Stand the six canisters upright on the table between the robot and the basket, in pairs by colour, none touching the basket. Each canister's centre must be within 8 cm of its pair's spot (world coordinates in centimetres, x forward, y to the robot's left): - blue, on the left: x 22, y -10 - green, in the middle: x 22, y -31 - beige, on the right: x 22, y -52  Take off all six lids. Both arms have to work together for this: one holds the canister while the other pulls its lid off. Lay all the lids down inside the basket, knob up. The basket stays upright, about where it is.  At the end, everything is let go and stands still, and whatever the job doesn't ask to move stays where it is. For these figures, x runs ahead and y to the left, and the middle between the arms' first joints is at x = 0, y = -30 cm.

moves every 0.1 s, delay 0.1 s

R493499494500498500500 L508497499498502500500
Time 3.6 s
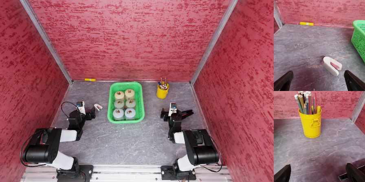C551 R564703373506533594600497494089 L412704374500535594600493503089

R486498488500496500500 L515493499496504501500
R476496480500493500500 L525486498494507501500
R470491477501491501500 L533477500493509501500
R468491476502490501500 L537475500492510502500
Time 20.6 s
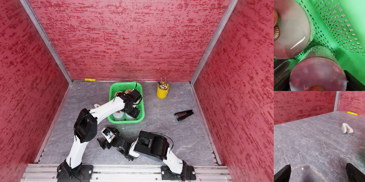C551 R446712328421523556558500582089 L494706365511598519586501450082

L500423495503500498490
L490427491504502498490
L483432489505504499490
L469446485506509499490
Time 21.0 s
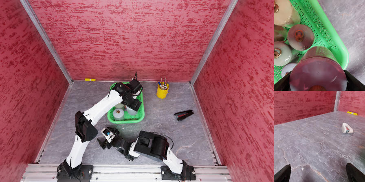C551 R446712328421523556558500582089 L495683366516596525586499449082

L461448485508515497490
L455453486508517495490
L458451489509518493490
L464457488509520492490
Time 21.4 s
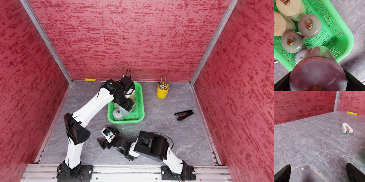C551 R446712328421523556558500582089 L482675362515596522581501441082

L470467486507521493490
L471476484505522495490
L470478484504522495490
L468482482504522496490
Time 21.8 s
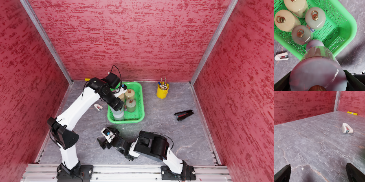C551 R446712328421523556558500582089 L469669359520596520571500430082

L466484479504522496490
L467489478504523496490
L469494478504523495490
L472501480504523495490
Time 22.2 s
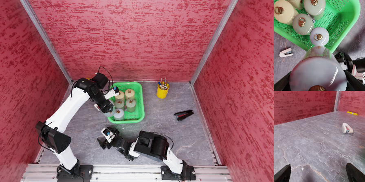C551 R446712328421523556558500582089 L456670355522596515559499420082

L475507481504522495490
L480511484505521495490
L484513487506520494490
L487516489507519494490
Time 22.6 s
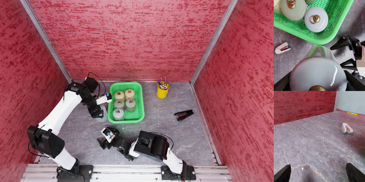C551 R446712328421523556558500582089 L444677350523597506546495411082

L489518491508518494490
L491520492508517494490
L492521493508516494490
L493522494508516494490
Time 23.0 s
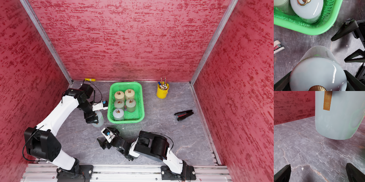C551 R446712328421523556558500582089 L437688346523597502534494406082

L493523495508515494490
L493523495508514494490
L495522496508513494490
L500512499508511494490
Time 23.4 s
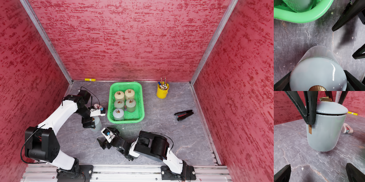C551 R446712328421523556558500582089 L431700343523597499523493403082

L503509500508510494490
L505508500508508495490
L504510498506507495490
L504508497505506495490
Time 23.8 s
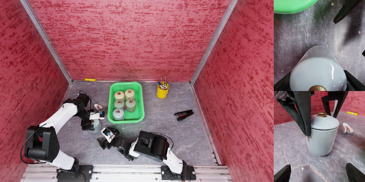C551 R446712328421523556558500582089 L430706342523597500516496401082

L504503499505505495490
L505502498504504496490
L506502496504504496490
L505503494503503496490
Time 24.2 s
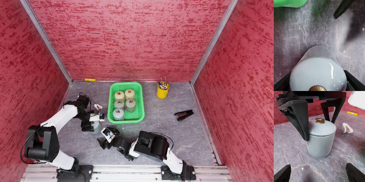C551 R446712328421523556558500582089 L429709342523597501513497401082

L505503493503503497490
L504502494503503497490
L504504493502503497490
L504503492501503497490
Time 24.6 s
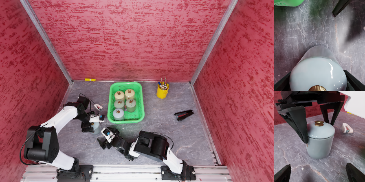C551 R446712328421523556558500582089 L429711341523597501512499401082

L504503492500502497490
L504503492500502497490
L504503492500502497490
L504503492500502497490
L504503493500502497490
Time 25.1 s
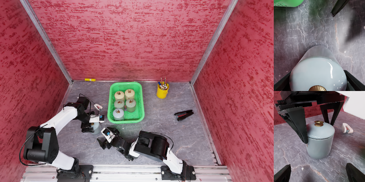C551 R446712328421523556558500582089 L429711341524597502511500401082

L504503493
L504503495
L504503495498501498490
L504503495497501498490
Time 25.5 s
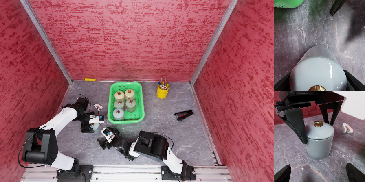C551 R446712328421523556558500582089 L429711341524597504510502400082

L504503495497500498490
L504503495497500498514
L504502496498500498507
L504502496498500498507
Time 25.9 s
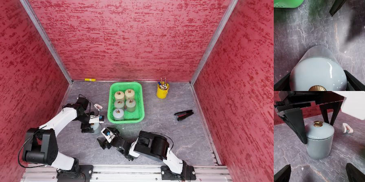C551 R446712328421523556558500582089 L429711341525597504510501400085

L502500498
hold
hold
L499493500
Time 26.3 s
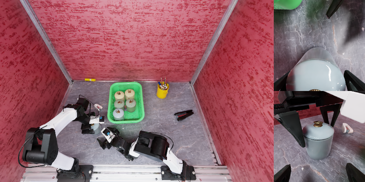C551 R446712328421523556558500582089 L430712340526596503510500400088

L499487500
R494501507501501502500 L498478502500500497500
R488503513502501504500 L497471505501500494500
R477505520504501506500 L495475508502500490500
R474503524506501508500 L494482508502501488500
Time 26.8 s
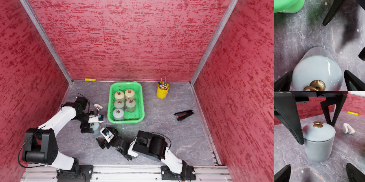C551 R443714330420522556558500582089 L429707340530596501510498401088

R479497519506501508500 L496489505502501490500
R482493515506500508500 L499492505502502492500
R483490512506499508500 L501493506503502494500
R482491513506499508500 L500493507503502496500
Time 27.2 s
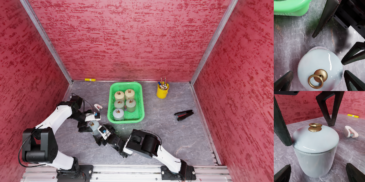C551 R436716336420516558559500581089 L428705341539592501511497401088

R485494512505499507500 L499494507503501497500
R491495508504500505500 L498493507503501498500
R492495505504499505500 L498493506503501498500
R492494503504499505500 L498493506503501499500
